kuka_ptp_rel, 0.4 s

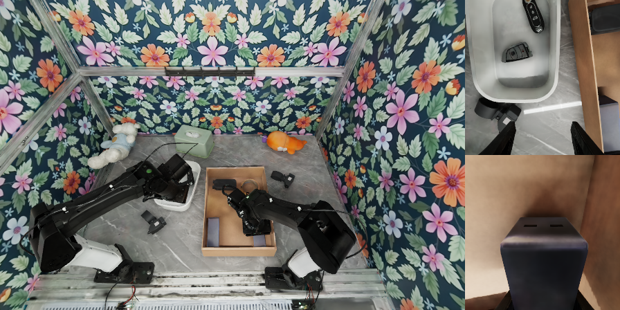R joints 46 84 46 -59 9 43, 151 -185 39, 1 -20 -98, 6 -98 20, 44. L joints -44 80 70 -64 -11 -34, 235 129 164, 32 -5 -94, -14 -99 0, 60. Camera -157 -83 882, 64 1 -77, 3 -100 1

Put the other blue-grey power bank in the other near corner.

R: PTP_REL {A1 0.03, A2 -0.12, A3 -0.05, A4 0.03, A5 -0.04, A6 0.10}
R: GRIP(0.0)
L: GRIP(58.7)
